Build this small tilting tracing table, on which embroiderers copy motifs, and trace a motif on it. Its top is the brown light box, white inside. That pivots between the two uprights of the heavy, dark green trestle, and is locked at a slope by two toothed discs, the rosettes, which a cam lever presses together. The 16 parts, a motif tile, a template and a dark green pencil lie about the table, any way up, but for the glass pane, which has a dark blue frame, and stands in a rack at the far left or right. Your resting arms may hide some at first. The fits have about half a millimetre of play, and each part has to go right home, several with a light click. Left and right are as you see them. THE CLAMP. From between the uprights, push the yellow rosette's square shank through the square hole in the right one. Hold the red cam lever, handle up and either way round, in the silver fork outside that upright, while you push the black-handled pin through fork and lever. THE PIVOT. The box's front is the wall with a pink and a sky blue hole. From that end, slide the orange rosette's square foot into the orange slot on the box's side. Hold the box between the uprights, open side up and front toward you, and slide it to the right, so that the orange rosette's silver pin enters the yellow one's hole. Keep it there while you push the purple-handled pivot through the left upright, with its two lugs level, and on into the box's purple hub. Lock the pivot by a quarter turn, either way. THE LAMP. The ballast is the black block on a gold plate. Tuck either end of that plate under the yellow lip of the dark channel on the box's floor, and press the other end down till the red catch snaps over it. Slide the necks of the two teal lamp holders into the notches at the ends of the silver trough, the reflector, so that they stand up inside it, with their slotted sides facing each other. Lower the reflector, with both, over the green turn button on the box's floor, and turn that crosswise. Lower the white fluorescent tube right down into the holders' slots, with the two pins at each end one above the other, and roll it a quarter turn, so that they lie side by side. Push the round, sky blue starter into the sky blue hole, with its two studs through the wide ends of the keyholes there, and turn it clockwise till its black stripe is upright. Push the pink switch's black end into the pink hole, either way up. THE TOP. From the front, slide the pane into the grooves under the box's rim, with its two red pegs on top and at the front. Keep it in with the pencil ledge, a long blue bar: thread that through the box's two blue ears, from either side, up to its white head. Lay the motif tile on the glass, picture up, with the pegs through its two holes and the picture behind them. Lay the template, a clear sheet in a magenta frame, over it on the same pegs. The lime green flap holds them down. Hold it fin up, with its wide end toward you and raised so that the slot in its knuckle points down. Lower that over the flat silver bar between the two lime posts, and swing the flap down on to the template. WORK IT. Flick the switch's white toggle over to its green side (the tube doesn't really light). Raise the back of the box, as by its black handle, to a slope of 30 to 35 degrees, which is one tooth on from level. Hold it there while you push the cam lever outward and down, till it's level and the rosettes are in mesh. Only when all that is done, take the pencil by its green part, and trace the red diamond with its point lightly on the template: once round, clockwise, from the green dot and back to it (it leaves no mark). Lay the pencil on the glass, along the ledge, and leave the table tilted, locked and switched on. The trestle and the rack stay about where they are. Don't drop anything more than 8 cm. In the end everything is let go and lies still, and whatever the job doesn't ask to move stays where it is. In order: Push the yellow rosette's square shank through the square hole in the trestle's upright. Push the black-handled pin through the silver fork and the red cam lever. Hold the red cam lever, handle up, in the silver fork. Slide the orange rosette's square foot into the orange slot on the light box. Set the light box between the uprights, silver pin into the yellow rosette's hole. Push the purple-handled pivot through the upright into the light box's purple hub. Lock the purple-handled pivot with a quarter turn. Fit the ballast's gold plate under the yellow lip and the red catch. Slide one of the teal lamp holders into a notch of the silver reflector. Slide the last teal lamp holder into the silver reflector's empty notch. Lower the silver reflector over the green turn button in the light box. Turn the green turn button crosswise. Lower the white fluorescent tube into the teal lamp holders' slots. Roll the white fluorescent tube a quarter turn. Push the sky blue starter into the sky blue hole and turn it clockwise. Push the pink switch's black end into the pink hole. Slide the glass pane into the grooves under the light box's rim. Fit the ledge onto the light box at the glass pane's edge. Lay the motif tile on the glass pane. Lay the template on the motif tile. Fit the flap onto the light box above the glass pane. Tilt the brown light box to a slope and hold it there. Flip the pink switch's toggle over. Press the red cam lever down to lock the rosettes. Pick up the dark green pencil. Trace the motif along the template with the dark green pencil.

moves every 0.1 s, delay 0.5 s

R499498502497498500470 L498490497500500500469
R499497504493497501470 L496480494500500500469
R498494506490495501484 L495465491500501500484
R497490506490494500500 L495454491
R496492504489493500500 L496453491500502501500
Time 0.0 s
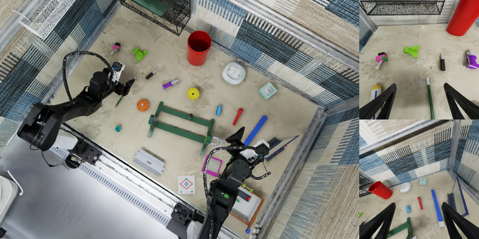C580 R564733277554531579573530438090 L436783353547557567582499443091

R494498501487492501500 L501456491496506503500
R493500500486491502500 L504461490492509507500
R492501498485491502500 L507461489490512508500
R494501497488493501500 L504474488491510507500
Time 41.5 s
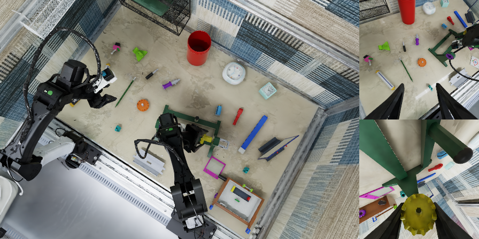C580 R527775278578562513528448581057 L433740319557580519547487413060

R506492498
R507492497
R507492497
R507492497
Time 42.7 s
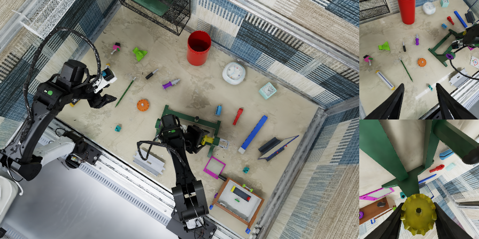C580 R529776278576563514528448581057 L433740319557580519547487413060

R506496497499501496490
R505496497499501497490
R505496497499501497490
R505496497499501497490
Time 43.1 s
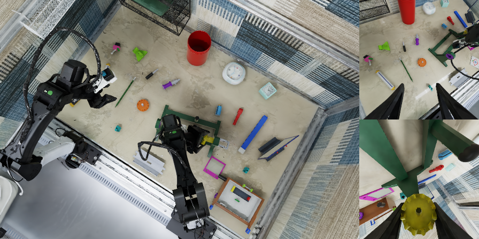C580 R529775278575564515528448581057 L433740319557580519547487413060

R505496497499501497490
R504496497499500497490
R503497498
R502498498
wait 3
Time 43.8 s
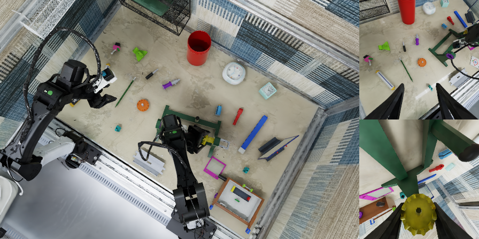C580 R530775278576563514528448581057 L433740319557580519547487413060

hold
R498501501
R498501501
R498501501
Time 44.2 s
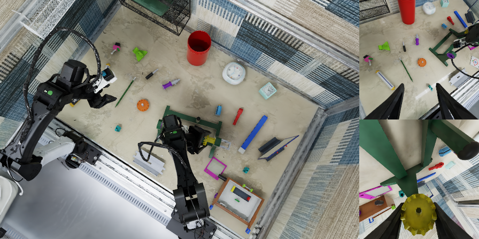C580 R531774277577562514526448581057 L433740319557580519547487413060

R498501501
R498501501
R498501501
R498501501
R498501501
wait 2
R500500499501500500490
R502500498501499499490
R502501497
R502502496499499500490
R503503498496500500490
R503503498494500501490
R504503500496500500490
R504503501499500499490
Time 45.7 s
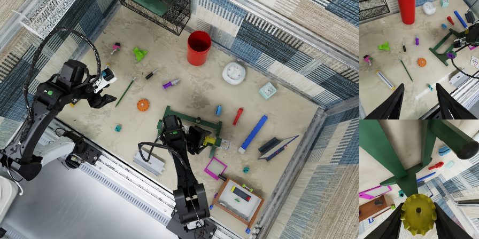C580 R531774277578561515526447581057 L433740319557580519547487413060

R504502502502500499490
R504501503504500498490
R505500503502500499490
R505499502499500499490
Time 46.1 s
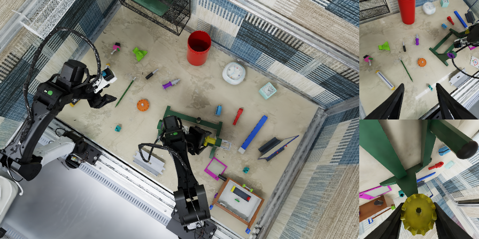C580 R531774277577562515526448582057 L433740319557580519547487413060

R505499501497501500490
R504498500495501501490
R504499499498501500490
R503501499501500499490
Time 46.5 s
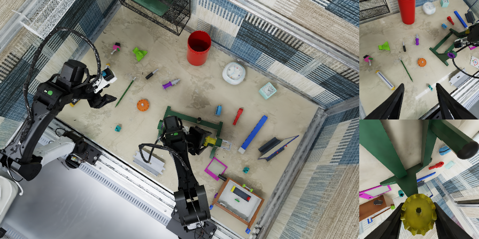C580 R531774276577561515525448581057 L433740319557580519547487413060

R502504500
R502505500503500499490
R502505501501500499490
R502506502500500500490
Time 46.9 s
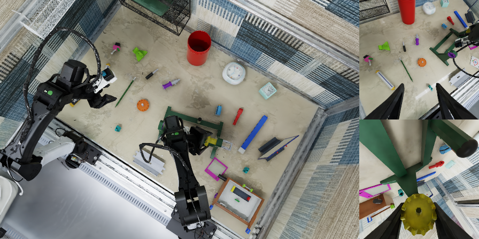C580 R532773276577562514526449582057 L433740319557580519547487413060

R501506502
R501506502
R501506502
R501506502
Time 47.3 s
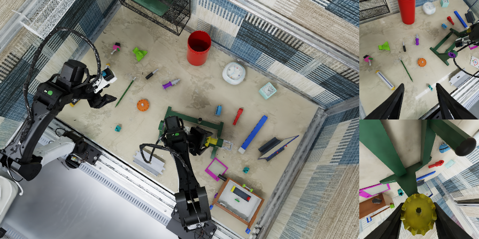C580 R532773276578561515525448582057 L433740319557580519547487413060

R501506502
R501505502
R501505502
R501505502
R501505502
R500505502
R500505501
R499505501
R499504501
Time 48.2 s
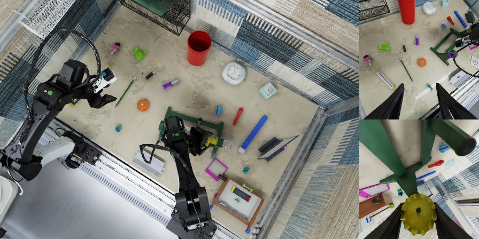C580 R533773276578561515525448582057 L433740319557580519547487413060

R499504501
R499504500
R499503500
R499502500
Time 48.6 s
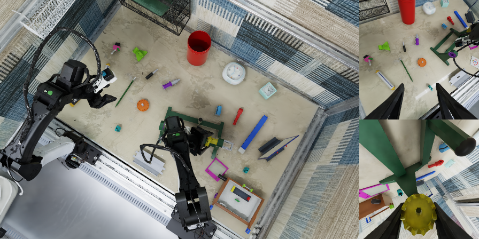C580 R533773276578561515525448581057 L433740319557580519547487413060

R499502499
hold
hold
hold
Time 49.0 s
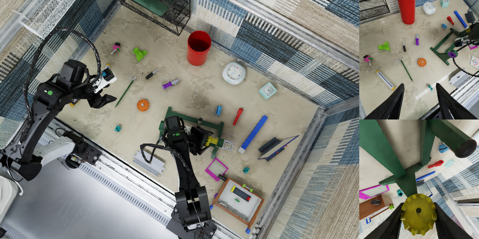C580 R533773276578561515525448581057 L433740319557580519547487413060

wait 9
R496500500
R493500501499499500490
R493500501
R493500502499499499490
R492499503499499499490
R492497503
R493495504
R493494505
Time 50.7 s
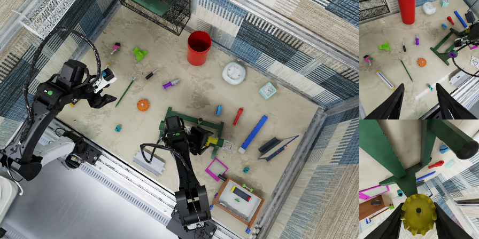C580 R533774276578560515525448582057 L433740319557580519547487413060

R493493506502498500490
R493493506
R493493506503498500490
R495494506503499500490
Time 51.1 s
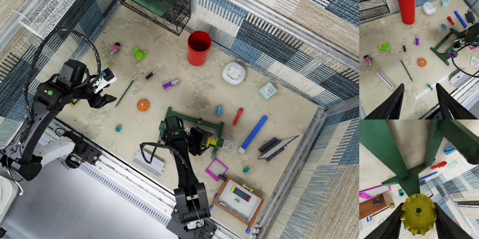C580 R533776275579560512525451583057 L433740319557580519547487413060

R496496506503499500490
R496497506504499500490
R496499506504499500490
R496500505503499501490
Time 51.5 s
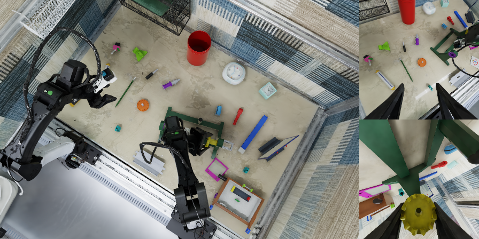C580 R533775275579560512525452584057 L433740319557580519547487413060

R498500504503500501490
R499500503
R499500502
hold
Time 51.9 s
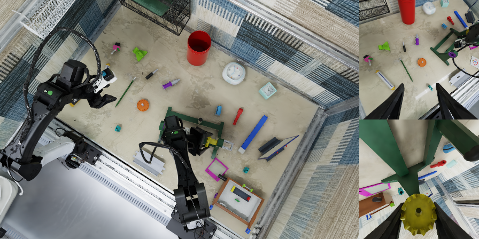C580 R532774276579560512524451584057 L433740319557580519547487413060

hold
hold
hold
hold
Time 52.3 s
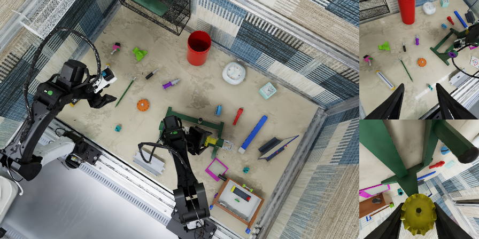C580 R532774276579560514524450583057 L433740319557580519547487413060

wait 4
R500500500496500501490 L508504503501502498500
R500500500493500502490 L516508506501504495500
R500502499489499503490 L525513509502507492500
R501506496485499503490 L532516510503509490500
R502509492482499504490 L540516508504512487500
R501509492481500504490 L545515507506514484500
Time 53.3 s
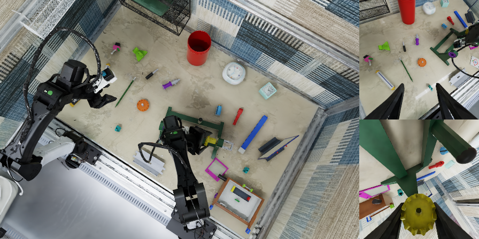C580 R532774277579560514524449582057 L433740319557580519547487413060

R502508491481500504490 L547515504507515481500
R503508490481500504490 L548515501508516480500
R504508488483500504490 L539507500507513483500
R504507488483500504490 L538505496508514482500
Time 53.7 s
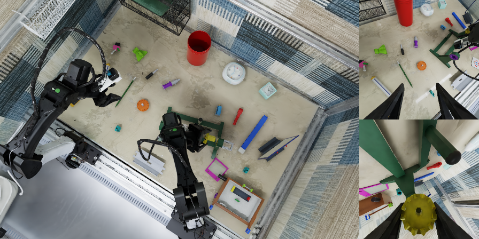C580 R530772279578561513524452584057 L439746322561577517543486411060

R503507488482500504490 L539506491508515480500
R503507490485500504490 L530506490506513484500
R503507489484500504490 L530507485506514484500
R503507488482500504490 L530505481507516482500
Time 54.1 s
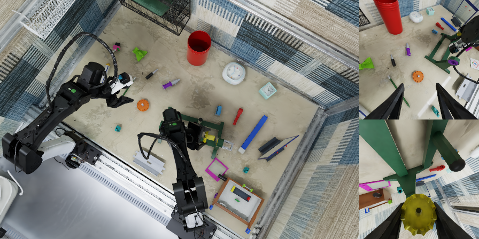C580 R530772279576565505525464590057 L451756321573567509527483405060

R503507489481501505490 L530510471507519480500
R503507488480501505490 L528512464506520480500
R503506486483501504490 L520502475506515483500
R503505485483500504490 L517496475506514483500
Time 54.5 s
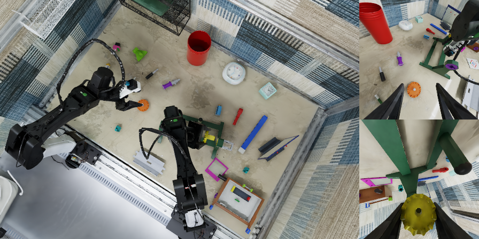C580 R530772279575567501525471592057 L459760319581558503514485402060

R503505485483500504490 L515494475506513483500
R503506487484500504490 L512500470505514485500
R503506487486501503490 L509499477503511489500
R503506487488501503490 L509495483503508490500
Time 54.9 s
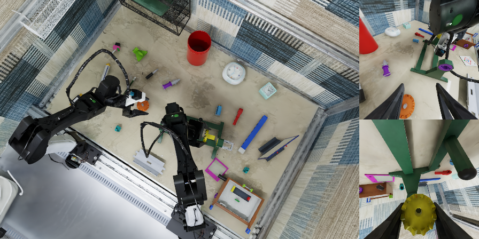C580 R530773279572569493526482595057 L466768308588546489494487401060

R503505488489501503490 L510494485503506491500
R503505489490501502490 L509499483502506493500
R503506489491501502490 L508501484501506495500
R502506490492500501490 L507500487501505496500
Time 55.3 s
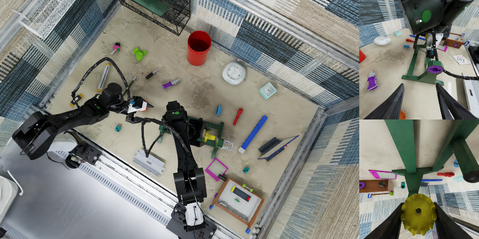C580 R530772279571569489526489596057 L469770301591536480482492402060

R501503493495500501490 L506500488501504496500
R500502495497500501490 L505502488500504496500
R501502497 L504503488500503497500
R501502498 L504503490500503497500
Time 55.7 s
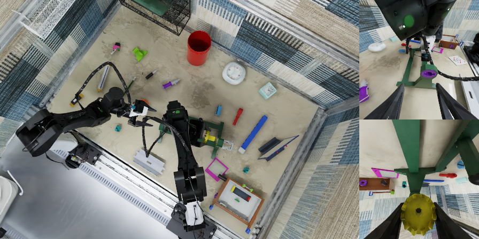C580 R530773278570569486527493596057 L472769298592532477478496403060

R501502498 L503500492500502497500
L502500496
L500500496
L500501496
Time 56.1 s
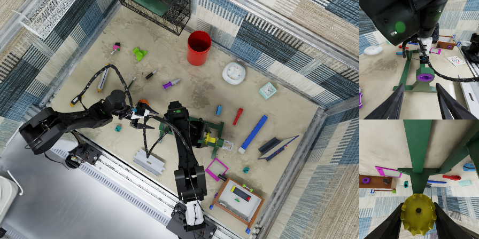C580 R530773276569570482527498596057 L474770295592529474474497403060

L500502496
L500502496
L500502497
hold
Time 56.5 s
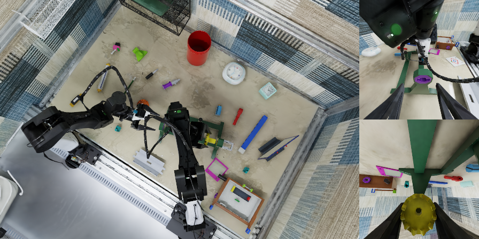C580 R531774275569570481527499596057 L475770294592528473473498404060

hold
hold
hold
hold
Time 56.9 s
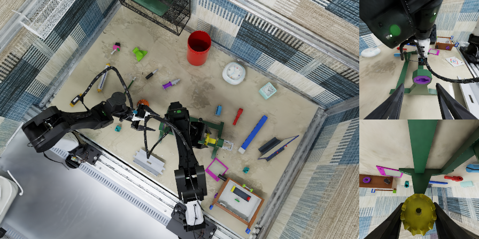C580 R531774275569569481527499596057 L475770294592527473472498404060

hold
hold
hold
hold
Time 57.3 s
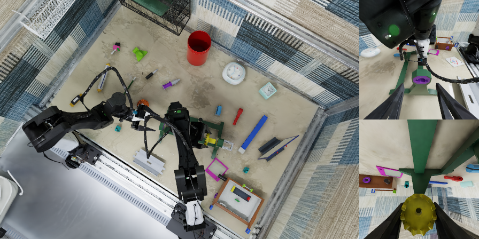C580 R531774275569570481527499596057 L475770293592527473472498404060

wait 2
L505501496
L510502494501501500500
L512502494
L511499500
L512495504502498498500
L513494505502497498500
L515494504502498498500
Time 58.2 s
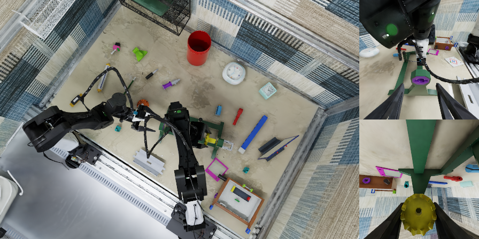C580 R531774275569570482527499596057 L476771291592527471470497405060

L514494504502498498500
L515495503502498498500
L516495502
L513494503
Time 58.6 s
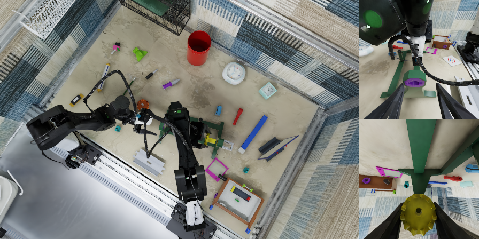C580 R531774275569570482527499596057 L477773290591528470470496405060

L510493504
L507492504
L507492505502499498500
L506492505502499498500
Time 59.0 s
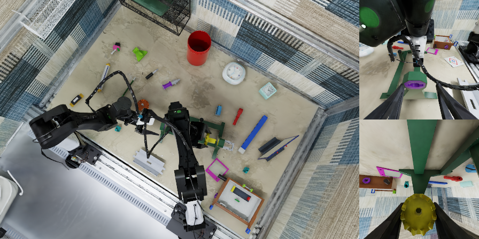C580 R531774275569570482527499596057 L479774289591529471470496405060

L506492505502499498500
L505494504
L502497503
L501499502
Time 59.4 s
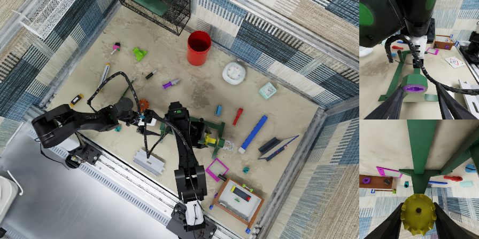C580 R531774275569570482527499596057 L480774289591529471471496404060

hold
hold
L500500500500500500460
L500500500500500500460
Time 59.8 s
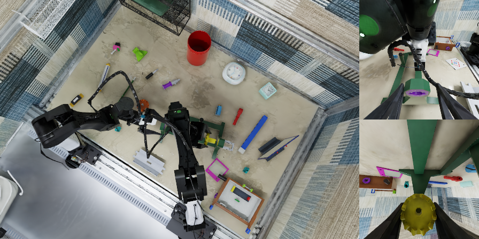C580 R531774275569570482527499596057 L482772290592527471471498404060

L499500499499501500460
L499500498499501500460
L499500498499501500460
L499499498
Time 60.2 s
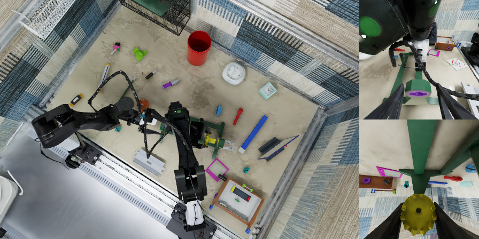C580 R531774275569570482527499596057 L482772291592528473472499404042

L499499498
L499500498
L499500498
L499500498
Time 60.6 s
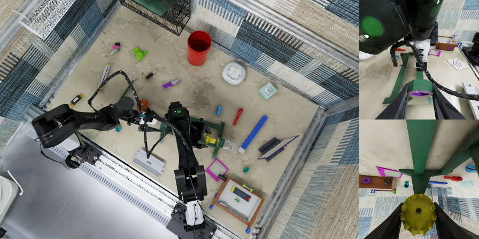C580 R531774275569570482527499596057 L482772291592528473472499404042

L499500498
L499500498
L499500498
L499500498
L500499498
L500500498
L500500498
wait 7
R503499500
R507498499
R506498500
R507498500
R506498501501500499490
R506499501
R506499501
R507499500
R507499500
R507498500
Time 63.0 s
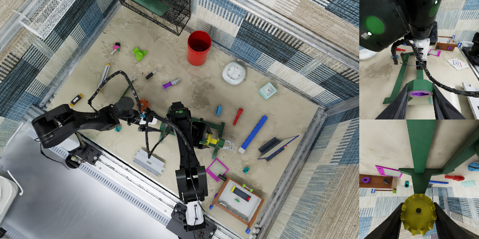C580 R532774275569570481528499596057 L482772291592528473472499404042

R507498500
R506498499
R504498499
R503498499
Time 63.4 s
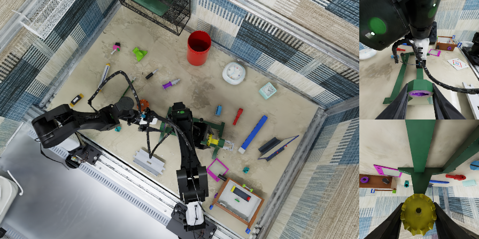C580 R534774275570569481528498596057 L482772291592528473472499404042

R503498499
R503498499
R503498499
R502498500
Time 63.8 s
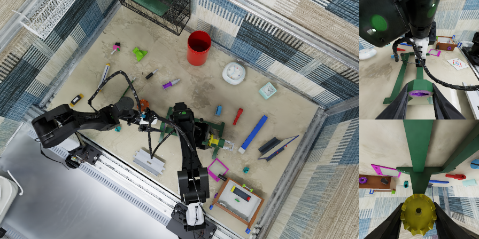C580 R535774275569570482528497596057 L482772291592528473472499404042

R502498500
R501498500
R501498500
R500498500
hold
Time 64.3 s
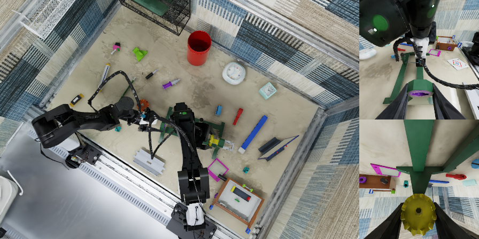C580 R535774274570569482528498596057 L482772291592528473472499404042

hold
R500498500
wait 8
R504499500
R507499499
R511499498
R513499497
R512499498
R511499498
R512499497
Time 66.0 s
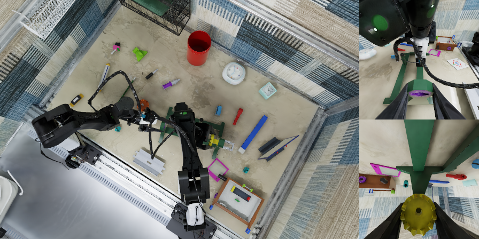C580 R535774274569570481528498596057 L482772291592528473472499404042

R511499497
R512499497
R512499497499500499490
R510499497
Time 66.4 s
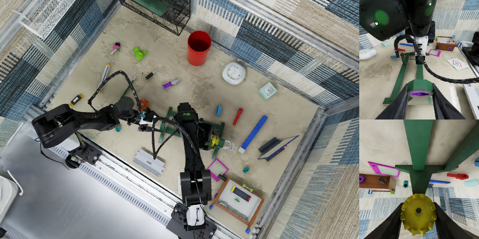C580 R538774274568571481528498596057 L482772291592528473472499404042

R508499498
R506499498
R505499499
R505499499
